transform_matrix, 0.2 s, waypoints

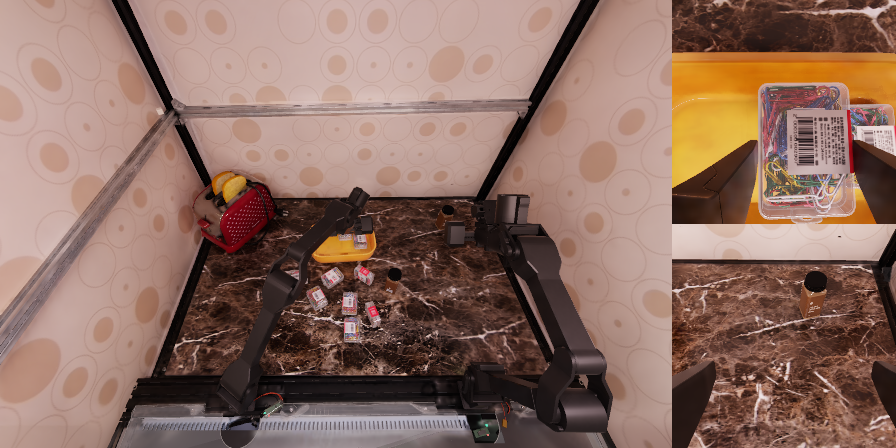R 350 -312 284, 76 -2 -65, -1 -100 1, 86. L 503 24 92, 49 -1 -87, 4 -100 3, 45. Camera -124 55 876, 64 0 -77, -1 -100 -1
right matrix: 0.654 -0.013 0.757 0.350 0.003 -1.000 -0.019 -0.312 0.757 0.015 -0.654 0.284; gripper: 0.086
left matrix: 0.872 0.041 0.488 0.503 0.051 -0.999 -0.007 0.024 0.487 0.031 -0.873 0.092; gripper: 0.045

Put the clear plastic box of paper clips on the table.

right matrix: 0.653 -0.014 0.758 0.350 0.001 -1.000 -0.019 -0.312 0.758 0.013 -0.652 0.285
left matrix: 0.859 0.038 0.510 0.501 0.054 -0.998 -0.016 0.024 0.509 0.041 -0.860 0.103; gripper: 0.033
